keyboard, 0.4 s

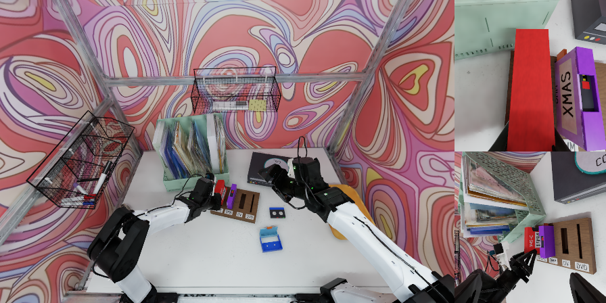R 131 589 427, -52 56 65, 59 78 -20, 86. L -74 773 464, 33 74 58, 94 -24 -23, 29. Camera 843, -2 71 70, 100 3 0

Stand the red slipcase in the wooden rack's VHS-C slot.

L> a3 x29
